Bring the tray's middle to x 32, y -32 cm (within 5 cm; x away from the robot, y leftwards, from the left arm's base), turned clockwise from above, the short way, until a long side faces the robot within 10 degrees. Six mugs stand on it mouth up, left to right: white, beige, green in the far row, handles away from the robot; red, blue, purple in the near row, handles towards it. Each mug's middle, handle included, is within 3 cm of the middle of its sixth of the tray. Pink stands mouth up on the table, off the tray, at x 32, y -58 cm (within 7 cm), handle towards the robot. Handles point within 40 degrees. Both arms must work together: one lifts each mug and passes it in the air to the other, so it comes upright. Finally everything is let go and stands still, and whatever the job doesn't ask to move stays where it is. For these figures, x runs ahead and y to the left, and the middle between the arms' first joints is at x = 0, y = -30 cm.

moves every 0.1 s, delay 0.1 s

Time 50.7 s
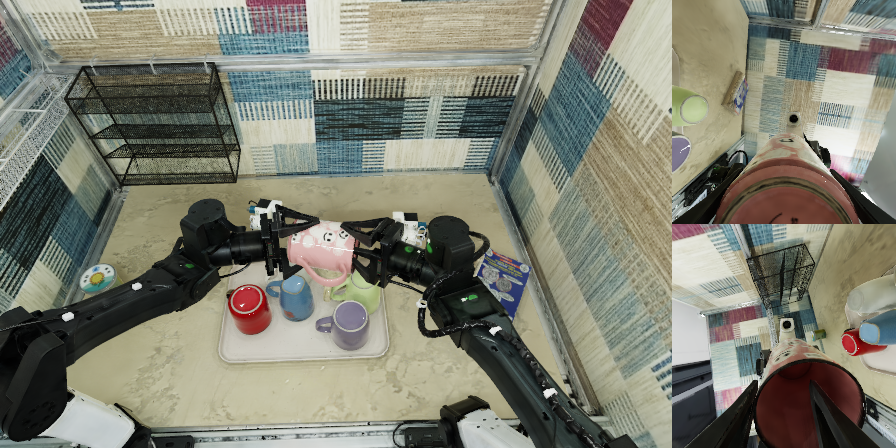C550 R498639360414511550499597477055 L489645362598506518503401512086

R498480502507501501500
R498480501507501502460
R499481501507500502460
R499483500506500501463
R498489499503500500484 L499494500
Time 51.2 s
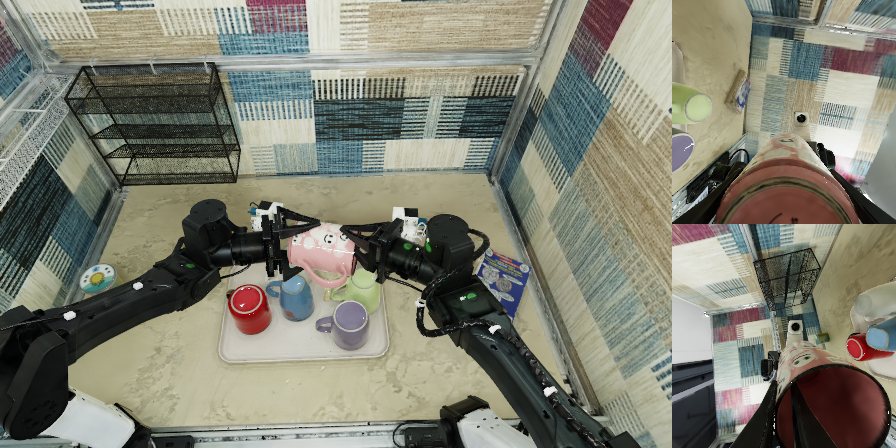C550 R498636361415508553498599483009 L489647362598507516504402517086

R498493499501499500491 L499495500505499499490
R498497498499499501493 L499497501506499500490
R499498498498499501493 L499498500506499501490
R499499498498499501493 L499499500505499501490
R499499498 L499499499505500501490
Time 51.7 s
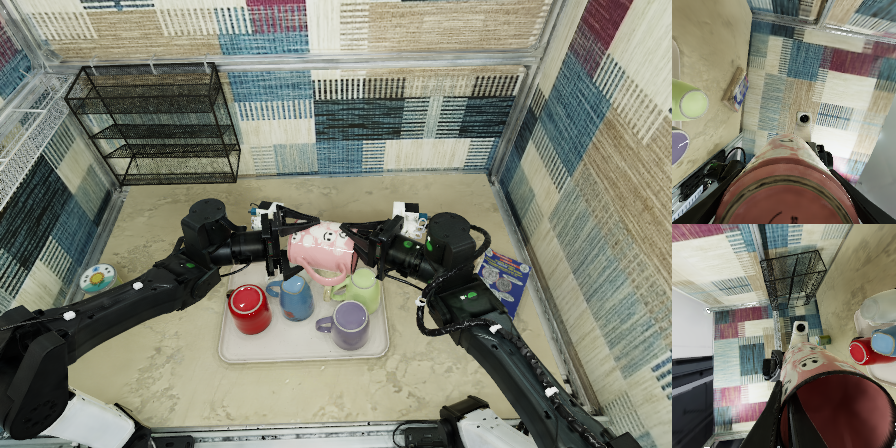C550 R498634362415507553499599486008 L489645362598506516503401517086

R499499498 L499499499505500501490
L499500500505500501490
L500501500504500501490
L500501500504500501514
L500501500504500501509
L500502500503500501508
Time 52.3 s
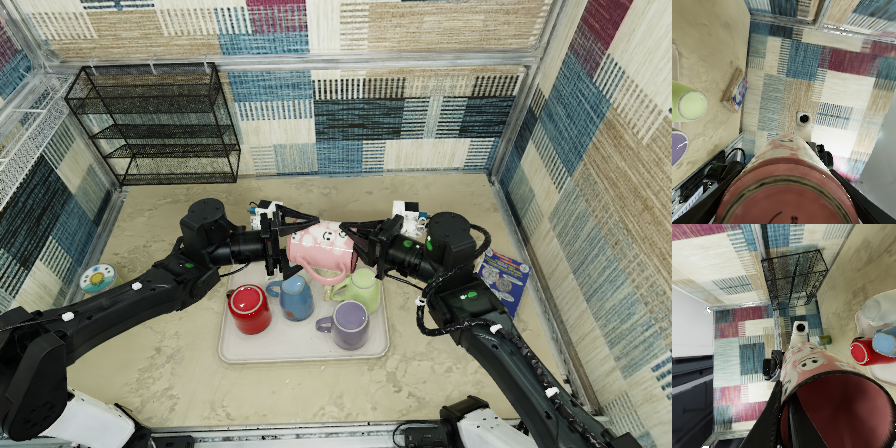C550 R498635362416508553498598482008 L489645361599505516504400507094

R499497498 L500502501494499499500
R499497498504499500493 L499502502491498499500
R499497498504498499493 L499502502490498499500
R498497497504497499493 L499502501490499499500
R498497495504496499493 L499502499490500499500
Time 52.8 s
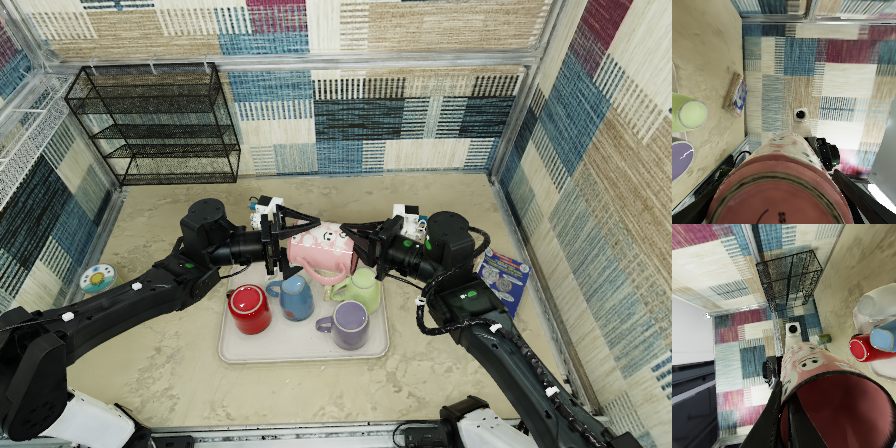C550 R498635362416508553497598481008 L489645361599505516505400505094

R502498495503495500493 L490502496491501499500
R507498495503495500493 L481502492492502500500
R516501500502498499493 L471502493495501500500
R524504507502503497493 L463502495497499500500
R527513518501510490493 L468503494507500502500
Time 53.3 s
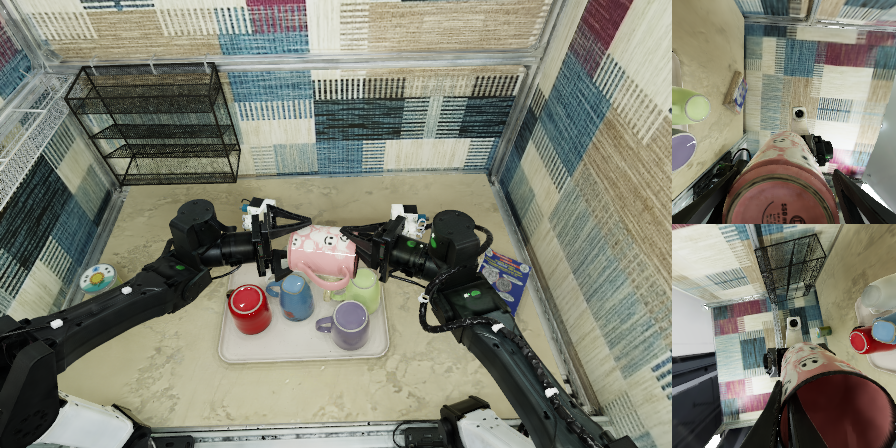C550 R500634359412507546498598481008 L482644361598505519503400507094

R525520526501515483493 L477504489517502505500
R524517533504516472493 L483510479530506510500
R526507540510516464493 L483522475537506515500
R531502541514513455493 L478526473544504518500
R536507538514509449493 L477525471549504519500
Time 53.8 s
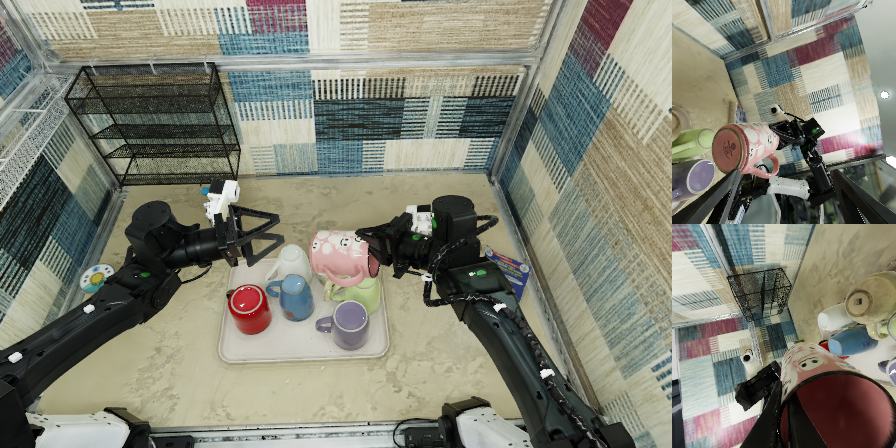C550 R507645369425537555525593473008 L471634358597498525509411455094

R539518529510502443493 L477526469552504521500
R542526521506497440493 L479529470552503522500
R546531511502489437493 L481533470552503523500
R550532504499484436493 L482536471551502523500
R551529499496478439493 L483538472551502524500
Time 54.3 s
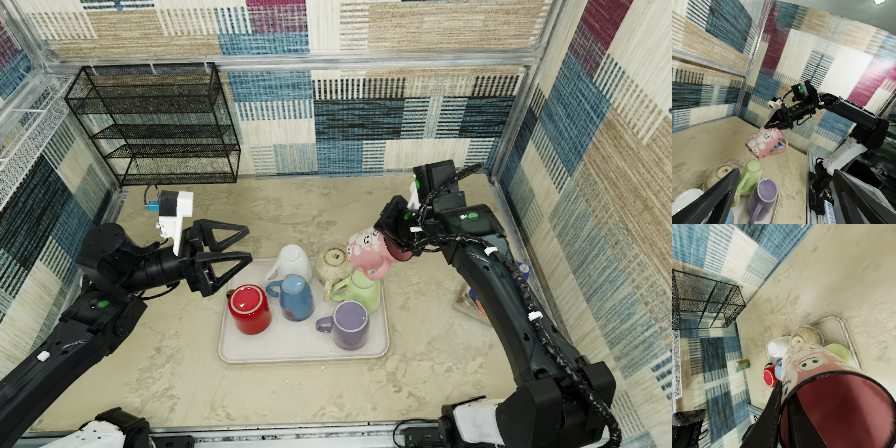C550 R518656376459576549579557478008 L459630347596496529528479406094

R551526496493475441493 L484539472550502524500
R543520497493476452493 L487540473550502525500
R536514499494479460493 L488542474549502525500
R527507501497486472493 L490545475548501526500
R521500504500491480493 L490546476548501526500
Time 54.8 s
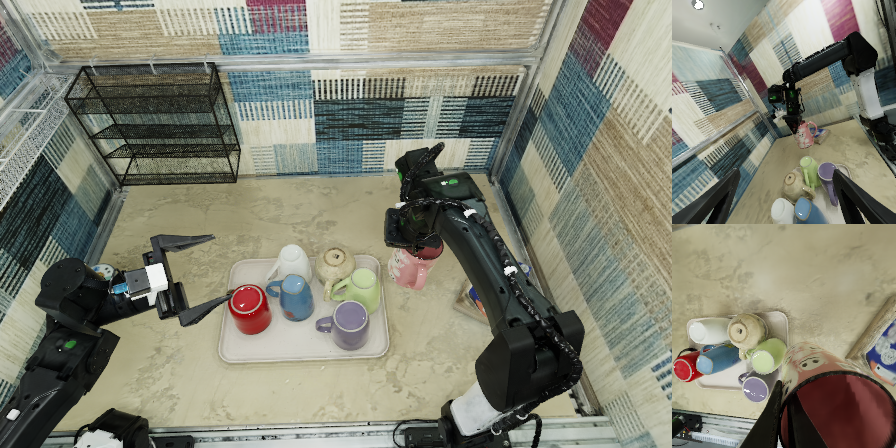C550 R528665374488594531599513500008 L451630337594494534530564429094

R517496505503495486493 L492547478546500527500
R515495506504497489493 L493548479545500527500
R514495506504499490493 L495549483537500524500
R514495506504500490493 L496550486530500522500
R514495506504500491493 L498546491515501516500
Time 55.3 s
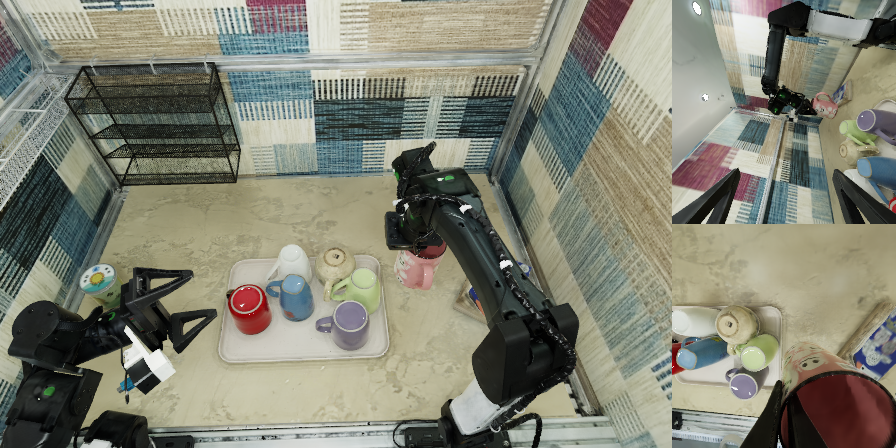C550 R529666374491595530600508504008 L446634326592492539508600501094

R513496506504500492493 L500541495504502512500
R511497505503500493493 L502538499492504507500
R509498504502501495493 L504537502485505504500
R506498503502501497493 L504536502481505503500
R503499502 L504534502480505502500
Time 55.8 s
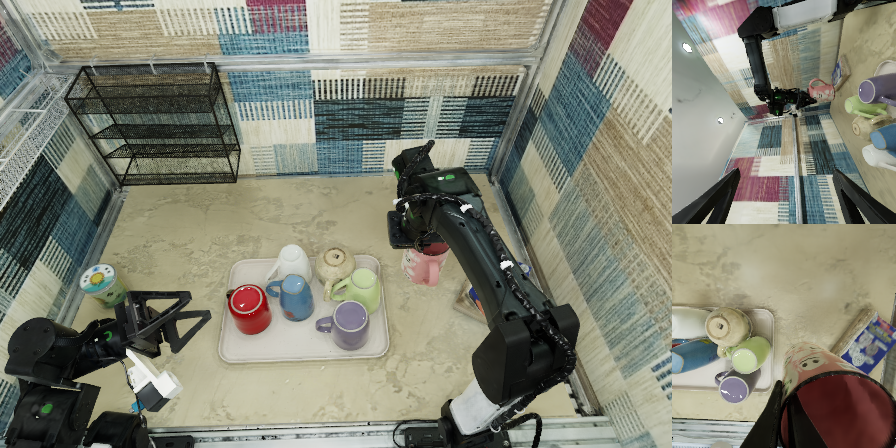C550 R531665375497595532600501505008 L445636325591492540499598522094

L504532502479505501500
L504532502479505501500
L504529502480505501500
L503523502483503500500
L502516502487502500500
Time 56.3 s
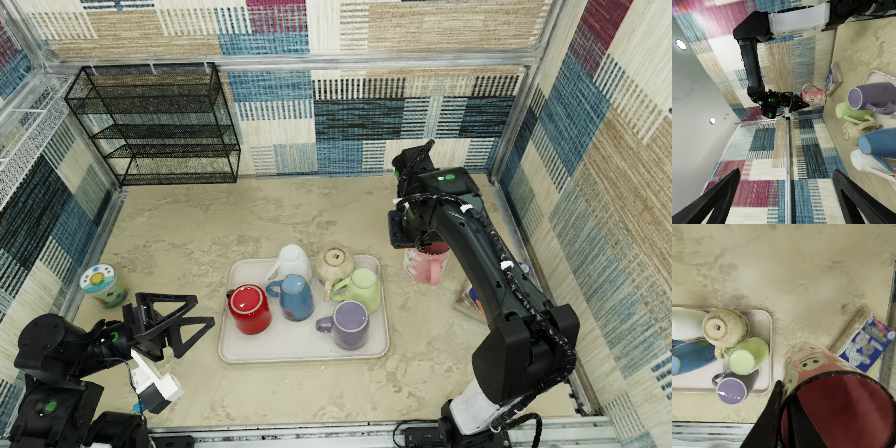C550 R532664375498594533600500505008 L445641325593498538498599511094

L501509500492501500500
L501504499496501500500
hold
hold
hold
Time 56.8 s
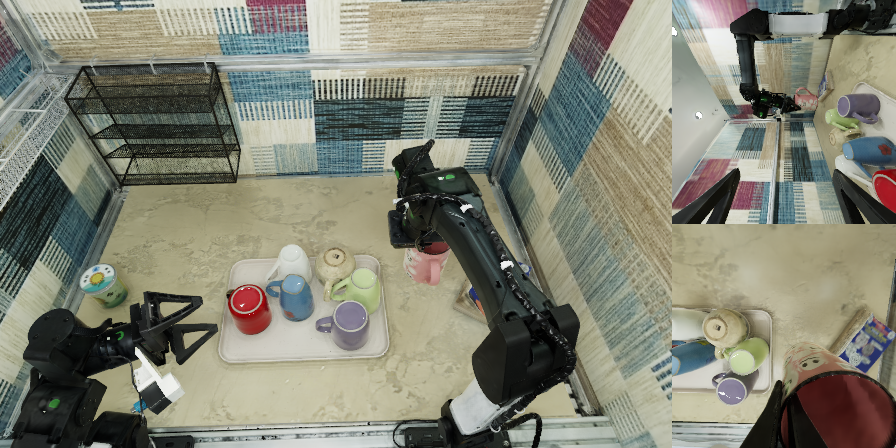C550 R532664375498594533600500505008 L446644325593500537498600503094

hold
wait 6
R496500505502498502493 L499498501501500500462
R493500510505495504493 L499498501501499500462
R494509514507494506493 L500498500501500500481
R496519515508493506493
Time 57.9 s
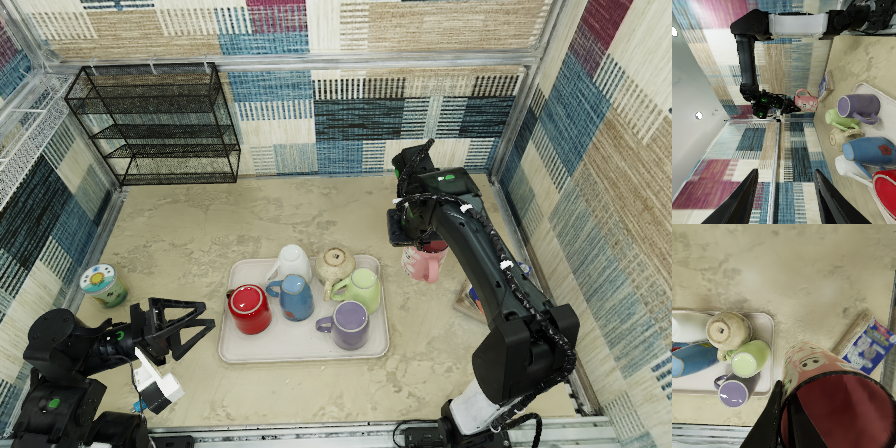C550 R530666377495593536600503507008 L446644325593500537498600503057

R500529511506495505493
R500532509506496504493
R497533507507497503493
R496535507506497503493
R497531504505497502493
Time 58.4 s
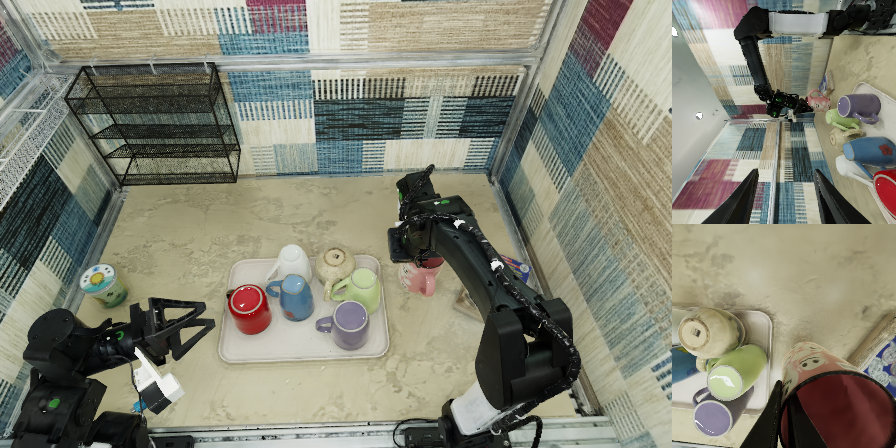C550 R532684377492594534600505508008 L446644325593500537498600503057

R497527503504497502493
R498518504504498502493
R498512505504498502493
R498508505503498501493
R498508503503498501493
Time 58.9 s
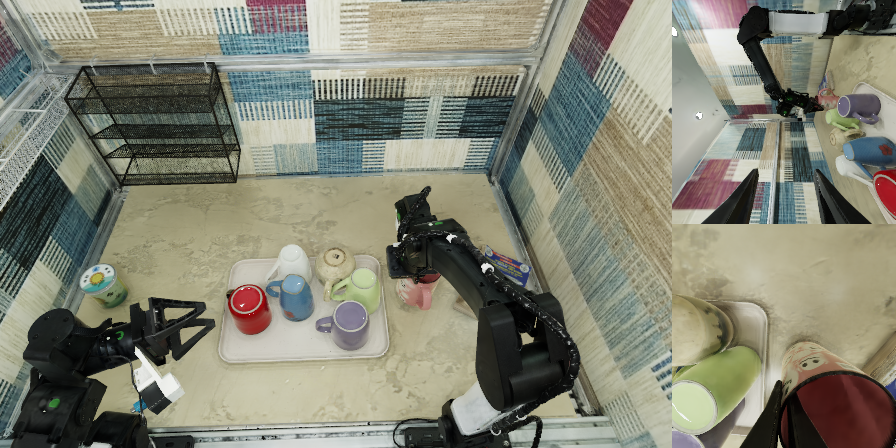C550 R532693377492593535599506509008 L446644325593500537498600503057

R499508501
R499507499500498500493
R499507499500498500515
R499507499499498500515
R499507498499498500513
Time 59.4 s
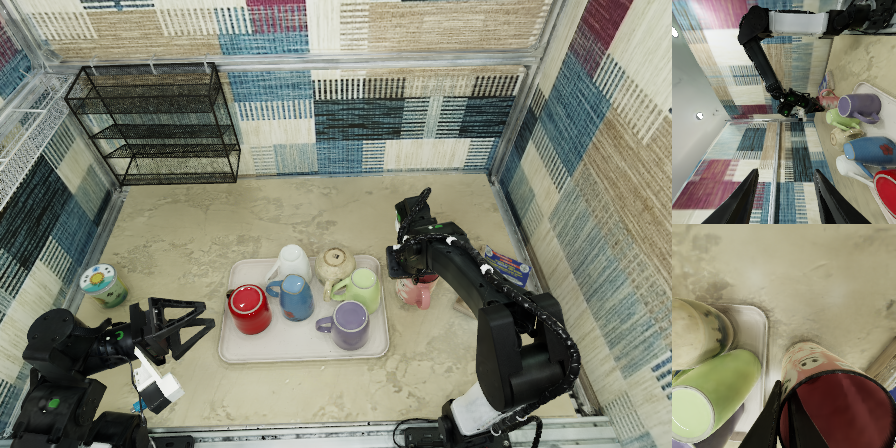C550 R531693379491592538599506509021 L446644325593500537498600504057

R500509494497498500500
R501510492496498499500
R501510491496499500500
R501508492496499500500
R500506494496500500500
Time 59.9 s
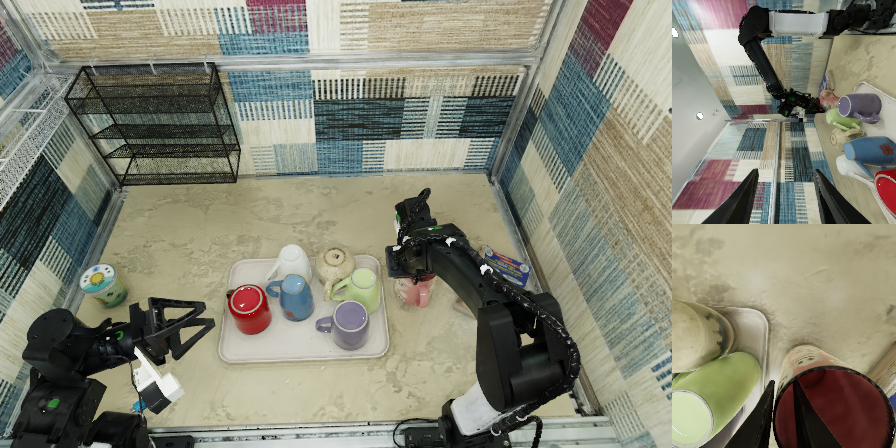C550 R532695378491592538599505510021 L446644325593500537498600504057

R501501490494500499500
R503499484492500499500
R502481487494500499500
R501462493496500500500
R495451503502498501500
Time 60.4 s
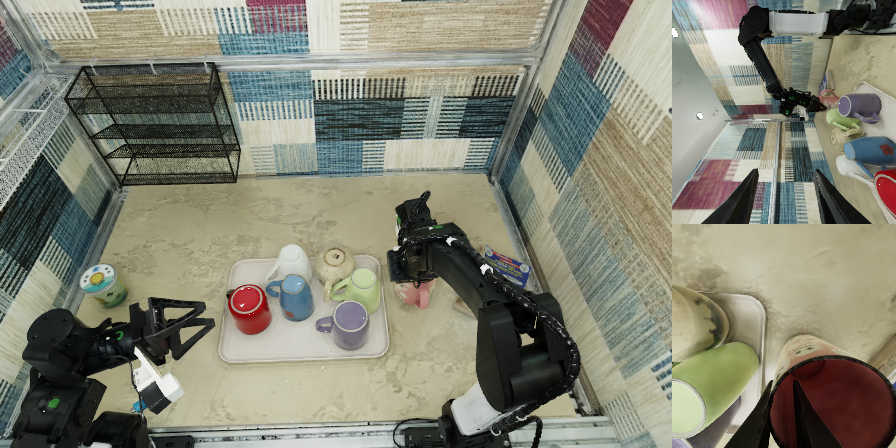C550 R532693375492595531599505510021 L446644325593500537498600504057

R490450509506496501500
R474467504507489501540
R461480500506483500540
R438489492506475500540
R426490489508470500529
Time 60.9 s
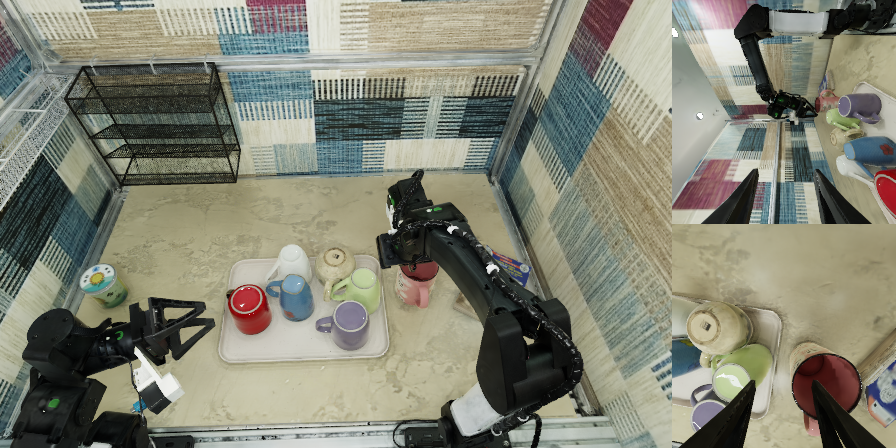C550 R523682376487593536597504525070 L446644325593500537498600504057

R418491485509467501520
R416492481510467502506
R420495476509469502500
R425496472508470503500
R442497475506477502500
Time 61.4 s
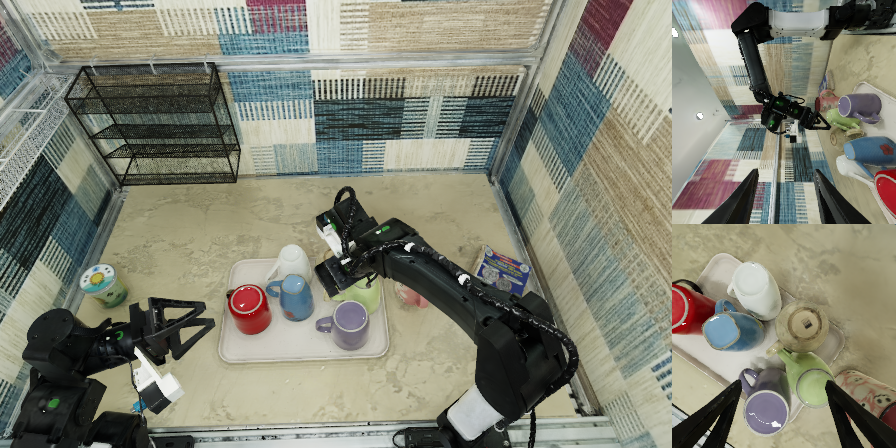C550 R492681364471590534576500565089 L446644325593500537498600504057

R457498480504483502500
R474498490502490502500
R483497496502495502500
R489497500502498502500
R490496501501498502500
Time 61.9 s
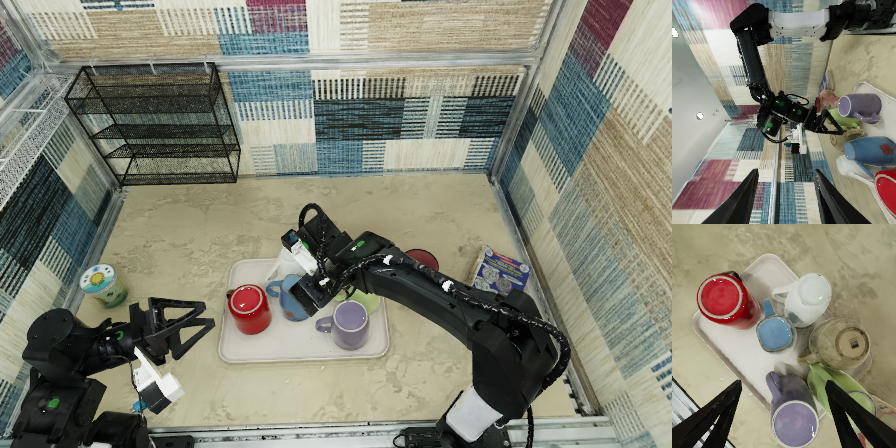C550 R483682359466589531566499575089 L446644325593500537498600504057

R491497501
R491497501
R491497501
R492496501
R493495501501499503500
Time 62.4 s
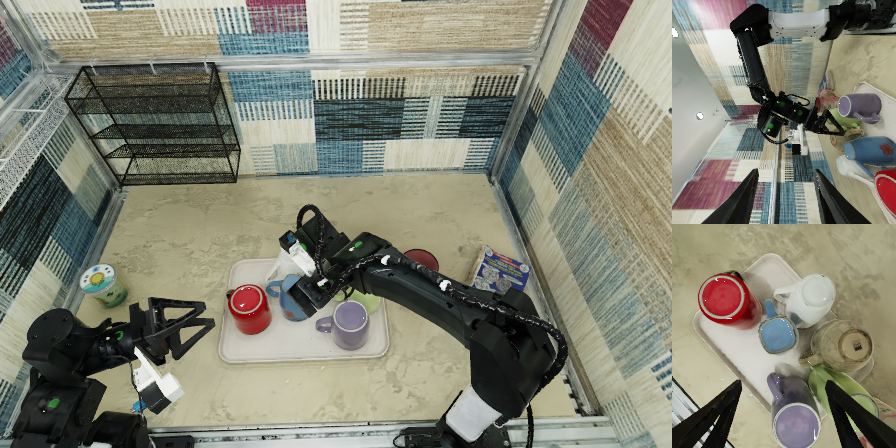C550 R482682359466589531566499576089 L446644325593500537498600504057

R495495501
R497497501
R499498500
hold
hold
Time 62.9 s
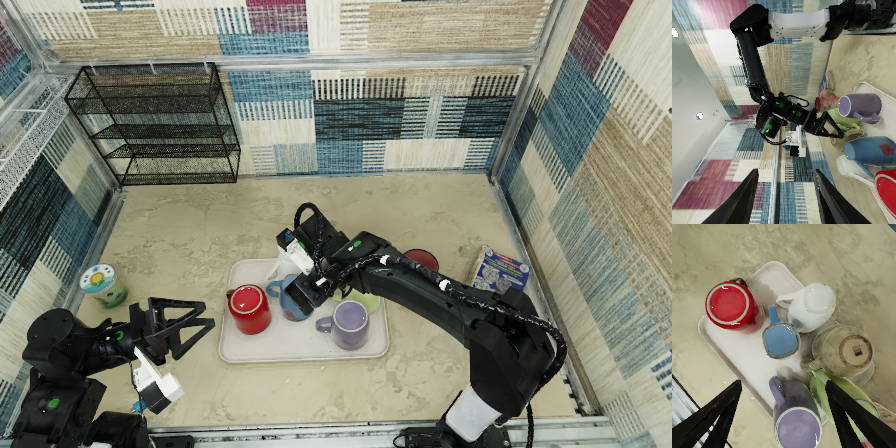C550 R481681359464588531565500576089 L446644325593500537498600504057

hold
R497500502501500501500
R494499504502500502500
R489507507503500503500
R486515510503500503500
R484529512
R484541513
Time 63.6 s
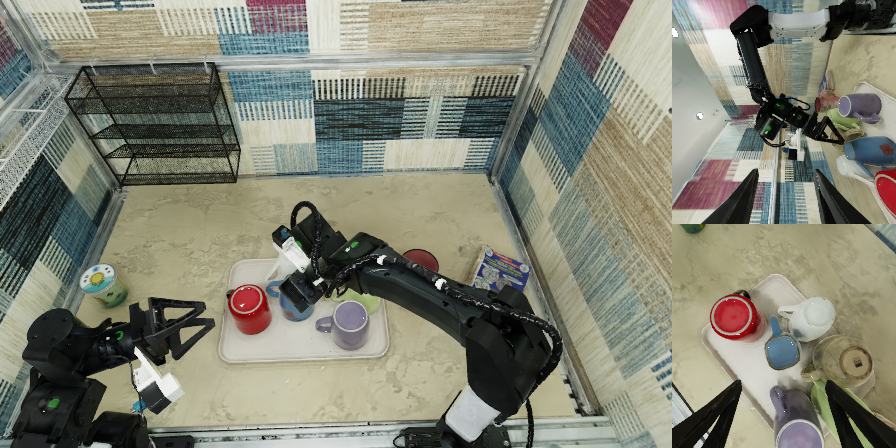C550 R476682362460585535565499576089 L446644325593500537498600504057

R484547513
R484547514
R487543513499500499500
R489541511
R494533506498500498500
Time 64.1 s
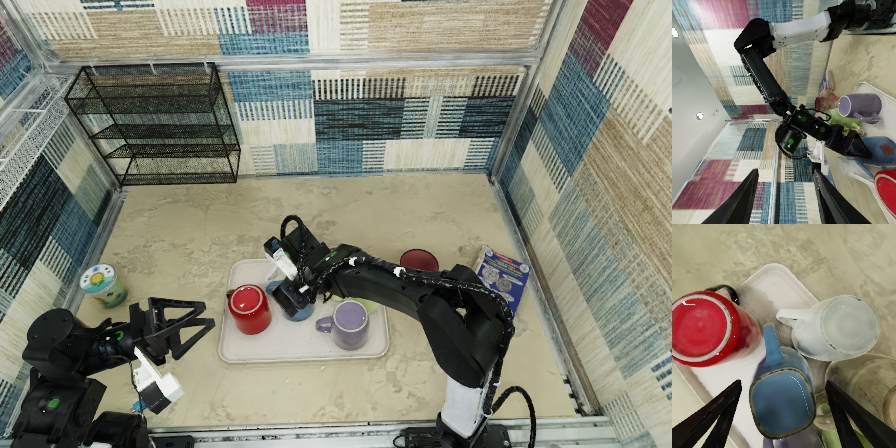C550 R470699367461586533564500577089 L446644325593500537498600504057

R498527503
R502518500
R503512499
R505511497498501498460
R506512496498501497460
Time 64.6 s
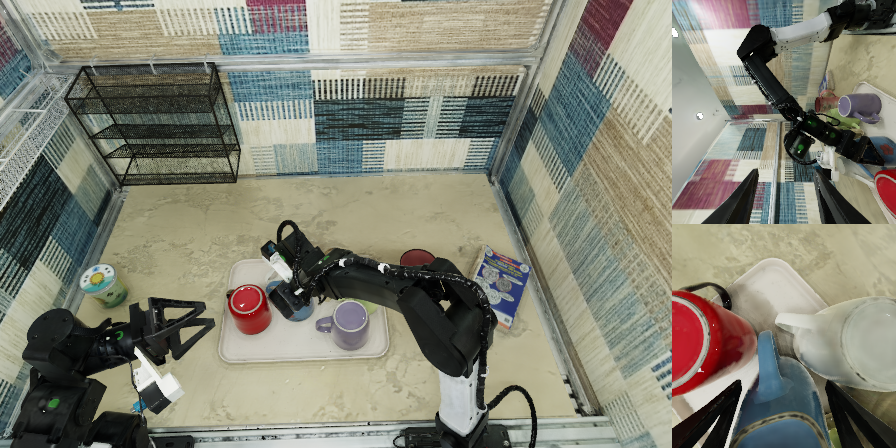C550 R468703369460586533564500577073 L446644325593500537498600504057

R507512496498501497460
R507512497498501497460
R507512496498501497460
R507512497498501497490
R506512497498501497490
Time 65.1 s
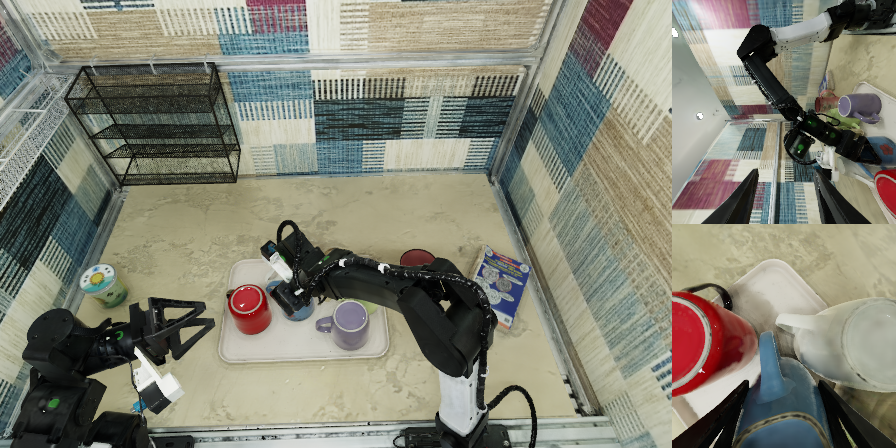C550 R468703369460586533564500577073 L446644325593500537498600504057

R508513495497501496490
R510513493496501495490
R515505489494501493490
R519496485492501491490
R517474484491502493490
R513452484490503496490
R504437485486509506490
R491424489485516518490
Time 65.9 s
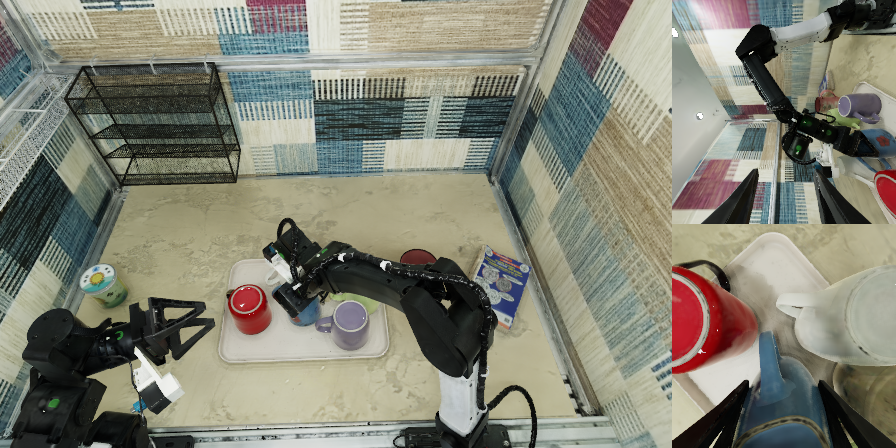C550 R471699364469592523566503575073 L446644325593500537498600504057

R490431484475525526490
R494443478466532529490
R500452474456537528490
R501453473451539528490
R499447471447539527490 L499498503501498500500
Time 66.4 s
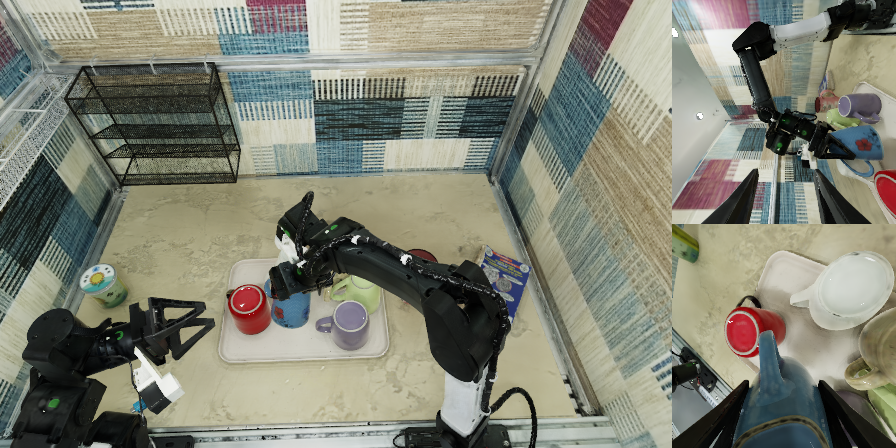C550 R470686358452587503582544535073 L446644325593500537498600504057

R498439470446538526490 L499497507502496500500
R499434469443536524490 L503494515504494500500
R500431469441534523490 L507491523506492499500
R501429472442531521490 L518492526505494499500
R503427474444528519490 L525492528505494499500
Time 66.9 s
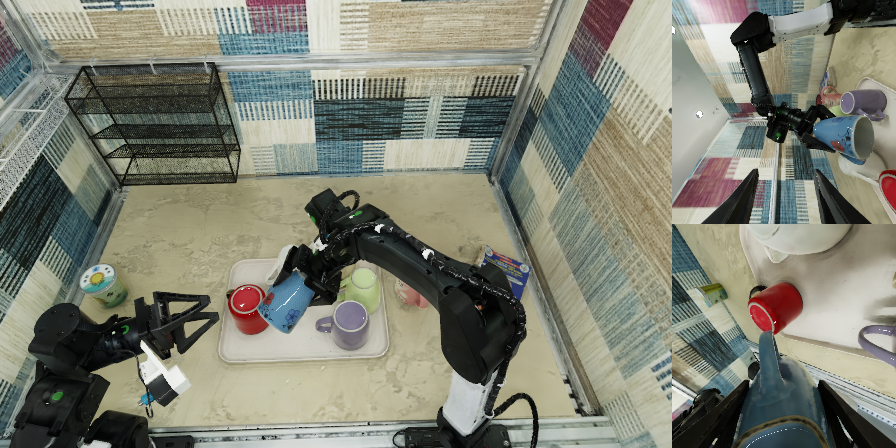C550 R471674351430569480570558457073 L449643329592500539498600504057

R504434478454521517490 L530495521504497500500
R506441483464515515490 L529496515504498500500
R505452487477508512490 L519494509504498499500
R504462489486504510490 L511492505504499499500
R502467490492501509490 L503490503505498498500
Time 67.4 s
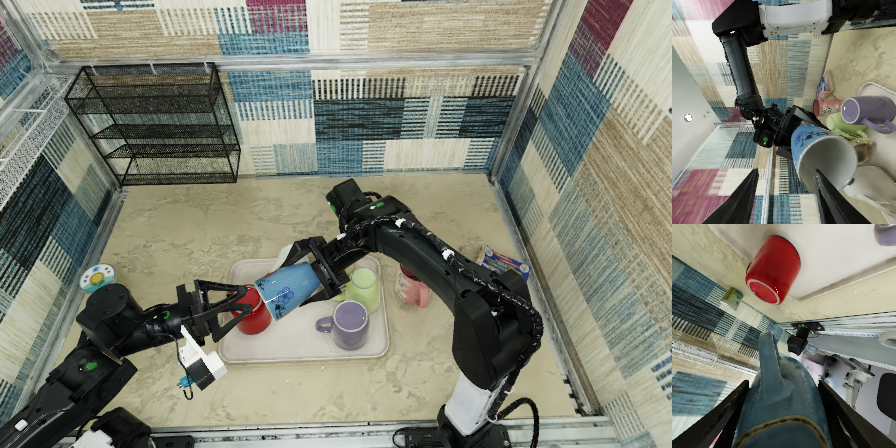C550 R473663349420552472551538423073 L461647334593504536495600500057

R501468491496500509490 L500490501505498498500
R501469492498499508490 L499491500505499498500
R501470492499499508490 L500492500504499498500
R501470493500499508490 L500493500504500498500
R501472494501499508490 L499493499504500499500
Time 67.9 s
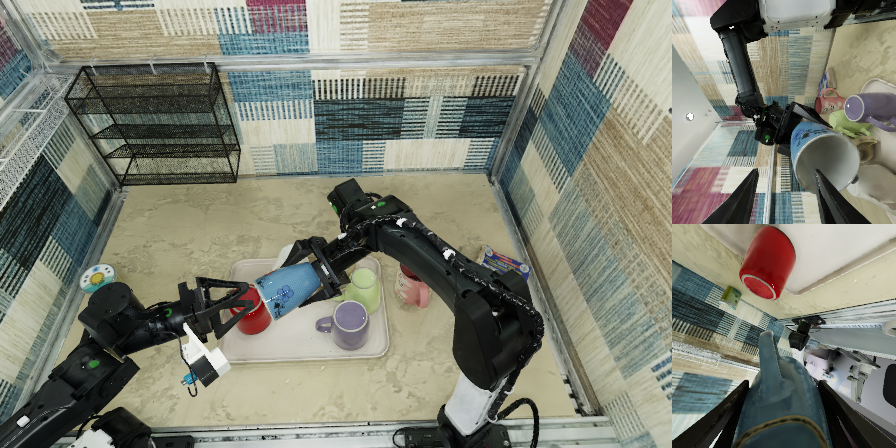C550 R473661347418550471550535421073 L461645335593503537496600502057

R500478496501499507490 L500495499
R499489498500499504490 L500497499
R499498499
R499503501
R500504501
